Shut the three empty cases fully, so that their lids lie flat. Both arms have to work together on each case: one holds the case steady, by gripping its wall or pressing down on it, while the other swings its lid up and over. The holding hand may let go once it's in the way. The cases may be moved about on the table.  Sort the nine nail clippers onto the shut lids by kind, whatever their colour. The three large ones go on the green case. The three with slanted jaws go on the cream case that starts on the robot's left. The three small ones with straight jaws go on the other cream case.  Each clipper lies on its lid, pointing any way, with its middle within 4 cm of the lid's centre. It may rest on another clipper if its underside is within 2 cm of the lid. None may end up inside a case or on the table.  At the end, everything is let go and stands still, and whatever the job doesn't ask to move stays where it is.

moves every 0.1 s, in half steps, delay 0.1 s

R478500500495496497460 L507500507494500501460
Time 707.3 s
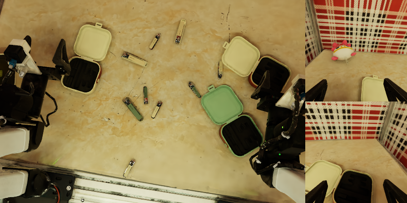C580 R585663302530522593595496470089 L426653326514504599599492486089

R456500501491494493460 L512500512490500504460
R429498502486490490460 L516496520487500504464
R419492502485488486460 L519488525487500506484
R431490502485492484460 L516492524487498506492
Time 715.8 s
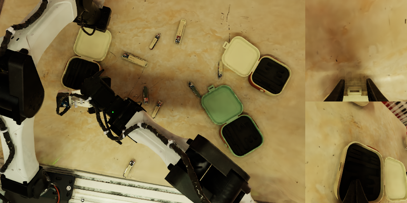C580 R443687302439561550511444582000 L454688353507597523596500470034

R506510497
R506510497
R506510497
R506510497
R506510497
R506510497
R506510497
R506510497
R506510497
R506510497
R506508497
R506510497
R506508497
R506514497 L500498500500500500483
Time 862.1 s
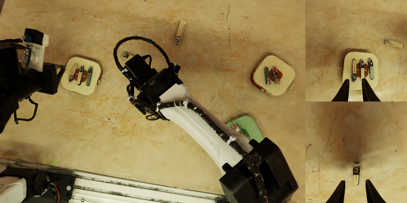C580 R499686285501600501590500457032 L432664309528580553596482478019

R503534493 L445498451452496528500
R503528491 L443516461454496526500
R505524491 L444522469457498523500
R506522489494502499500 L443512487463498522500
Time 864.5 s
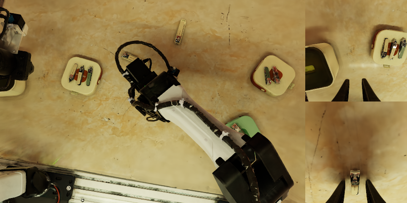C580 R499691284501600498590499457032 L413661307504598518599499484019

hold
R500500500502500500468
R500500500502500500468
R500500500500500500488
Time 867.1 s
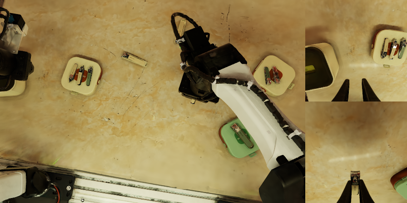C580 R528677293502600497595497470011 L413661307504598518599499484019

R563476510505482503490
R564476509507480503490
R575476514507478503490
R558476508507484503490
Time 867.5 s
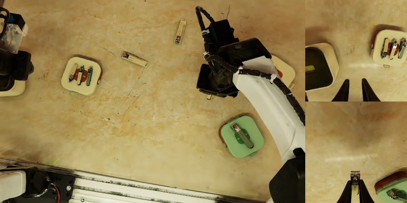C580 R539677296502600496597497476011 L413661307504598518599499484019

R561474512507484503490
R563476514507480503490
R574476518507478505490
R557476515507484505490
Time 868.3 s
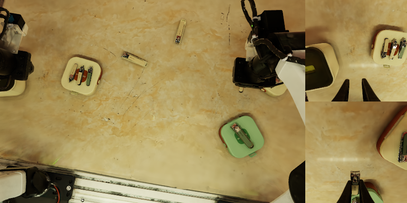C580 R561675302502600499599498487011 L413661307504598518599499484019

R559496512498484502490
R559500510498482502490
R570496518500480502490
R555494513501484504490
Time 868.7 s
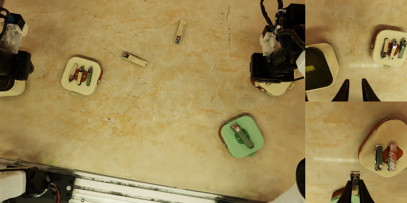C580 R572674305502600499600498492011 L413661307504598518599499484019

R559496512500484502490
R559500514498482502490
R566504519499482504490
R551504512499486504490
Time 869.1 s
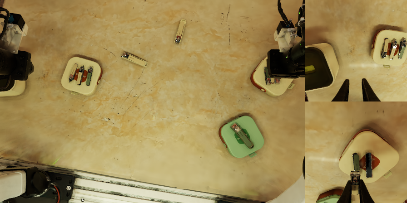C580 R583675308502600500600498498011 L413661307504598518599499484019

R543510505499488504490
R531514503499488504490
R526516510501488504490
R524516510501490504490
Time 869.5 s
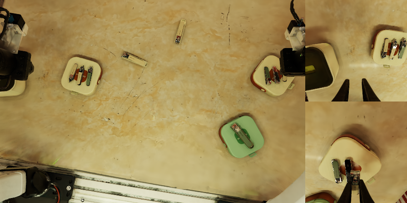C580 R592677309502600499600498501011 L413661307504598518599499484019

R522512508503492504490
R515510508504494501490
R505510507504496501490
R499514508504496501490
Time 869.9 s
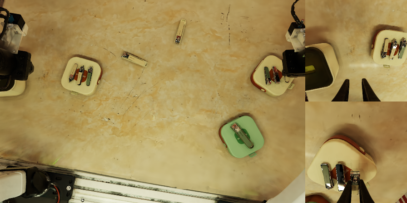C580 R595680310502600497600499504011 L413661307504598518599499484019

R499520504
R498524500
R495524497
R495518497
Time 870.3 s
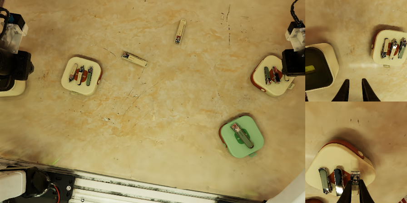C580 R596682311502600499600498505011 L413661307504598518599499484019

R495512497
R496510499
R495508497
R495508495
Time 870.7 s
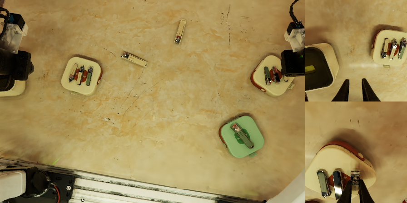C580 R596683311502600499600498505011 L413661307504598518599499484019

R495508495
R495506497
hold
hold
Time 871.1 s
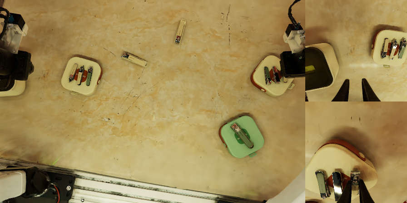C580 R595684310502600498600498506011 L413661307504598518599499484019

hold
hold
hold
hold
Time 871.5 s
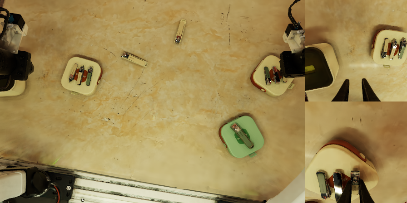C580 R595684310501600499600499506011 L413661307504598518599499484019

hold
hold
R502500500500500500514
R502500500500500500508
R500500500500500500506
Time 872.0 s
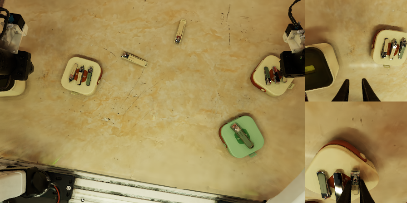C580 R595684310501600499600499506016 L413661307504598518599499484019

hold
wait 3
R500478500
R500456500
R476442512506502499500
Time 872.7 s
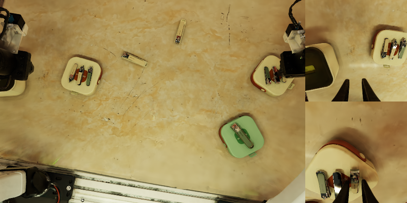C580 R595683310501600499600499506019 L413661307504598518599499484019

R451434525512506498500
R445438522512508498500
R424440531517508495500
R419440538523512494500
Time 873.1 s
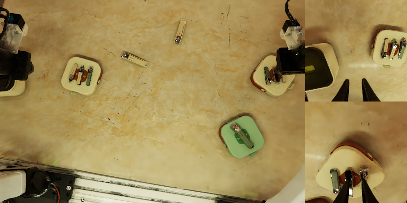C580 R590681312501600499600499505019 L413661307504598518599499484019

R416446543527516493500
R439456535523514494500
R441462536523516494500
R440466541525518494500
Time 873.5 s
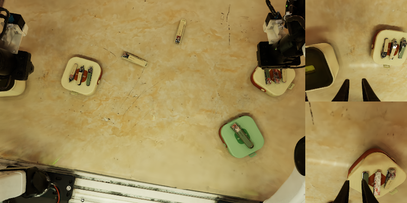C580 R576678316502600505600498502019 L413661307504598518599499484019

R430464542529520491500
R442460538527516491500
R438456543529516493500
R441456549533518492500
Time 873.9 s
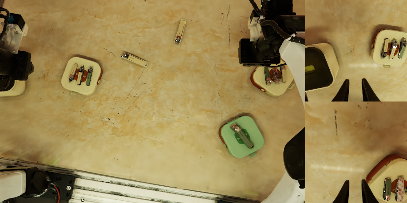C580 R565679320503599511600497498019 L413661307504598518599499484019

R433456550535520492500
R447458544531518493500
R441456545532518495500
R441456549534520494500
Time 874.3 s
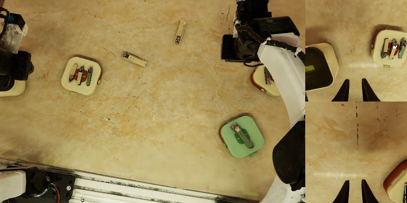C580 R554679324506598519600496492019 L413661307504598518599499484019

R432458552535520494500
R443460548532518495500
R440462551532516497500
R439466557532518497500
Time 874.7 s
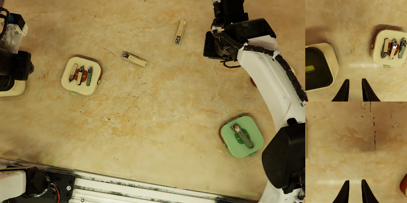C580 R543677327508596528599495487019 L413661307504598518599499484019

R430470563534520496500
R442478554528518495500
R437486549526516496500
R445488548524518496500
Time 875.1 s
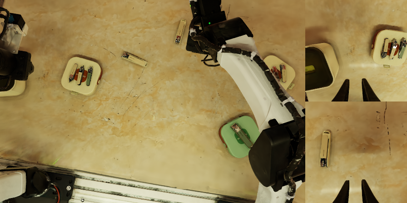C580 R532676332510593536598496482019 L413661307504598518599499484019

R448486551526518498500
R449484545524514498500
R464482537522512498500
R473484535520512497500
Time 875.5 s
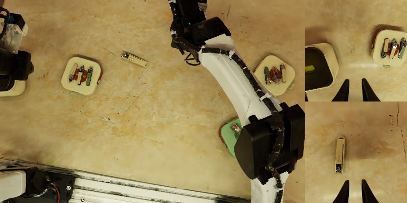C580 R524678336512590541597497478019 L413661307504598518599499484019

R481488534520512497500
R481492534518510497500
R481494530516508497500
R481492530516508499500
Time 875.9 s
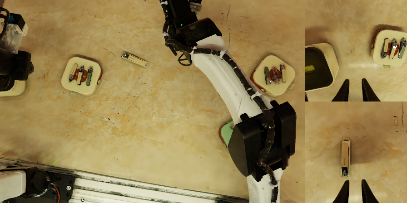C580 R521679338514589543597497475019 L413661307504598518599499484019

R481488530518508499500
R481488530518508499500
R482486527518506499500
R486484527516506497500
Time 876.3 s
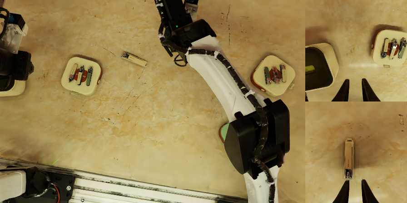C580 R519681339514589544597497474019 L413661307504598518599499484019

R490482524516506497500
R494482523514506498500
R494482521514506498500
R494480521514506498500
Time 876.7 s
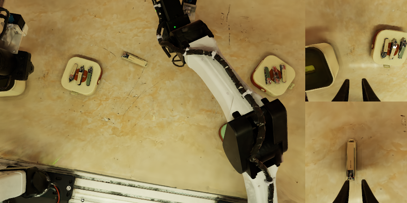C580 R518681339514588545596498474019 L413661307504598518599499484019

R494480521514504498500
R493482519512504498500
R496488513508502501500
R499492508
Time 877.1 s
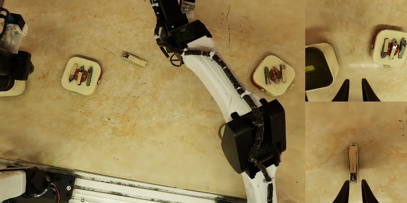C580 R517680341516586549596498472019 L413661307504598518599499484019

hold
hold
hold
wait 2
R504516510498500500520
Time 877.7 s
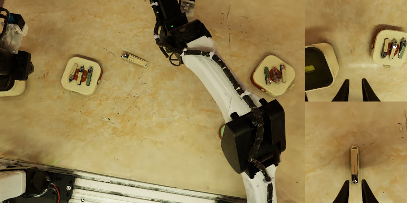C580 R517679342516585550596499472019 L413661307504598518599499484019

R505530519498500500520
R503530520498500500512
R503536518
R507530519
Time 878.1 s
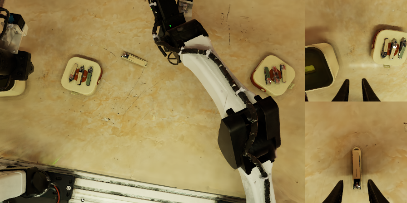C580 R516683344516585550596498472039 L413661307504598518599499484019

R508522523
R506520523
R505516517
R502514514
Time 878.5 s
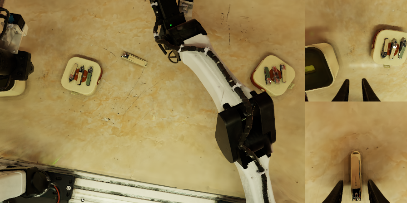C580 R517687346517585549596498471039 L413661307504598518599499484019

R502514512
R502516514
R502518514
R504516511
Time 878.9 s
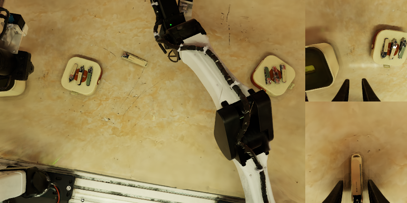C580 R518689348517585550596498471039 L413661307504598518599499484019

R503510508
R501504506
R499502506
R499502504
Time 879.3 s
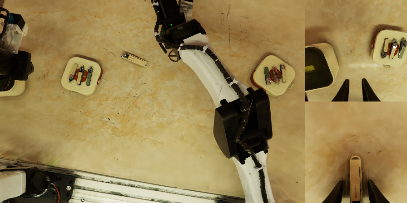C580 R518690348518585550596497471039 L413661307504598518599499484019

R499502504
R500504502
hold
hold
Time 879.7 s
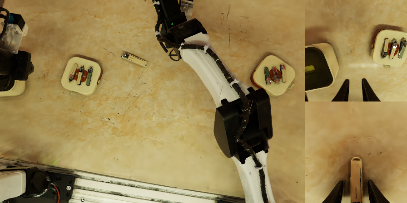C580 R518690349516585550596498472039 L413661307504598518599499484019

hold
hold
hold
hold
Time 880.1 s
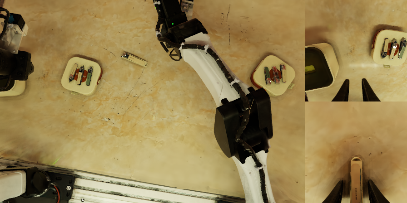C580 R518690349516586549596499472039 L413661307504598518599499484019

R500500500500500500461
R500500500500500500461
R498500500500500500483
R500500500500500498484
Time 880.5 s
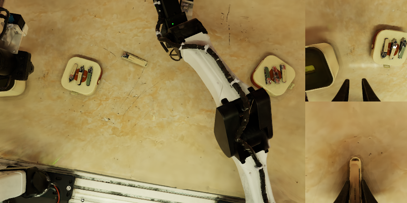C580 R518690349516586549596499472017 L413661307504598518599499484019

R500500500500500498484
hold
hold
hold
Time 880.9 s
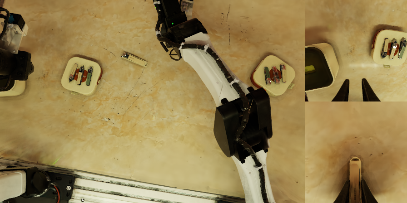C580 R518690349515585550596499472017 L413661307504598518599499484019

hold
R502476498
R504452497498498498490
R515422479498490498490
R526402459496480499490
R539410432494476501490
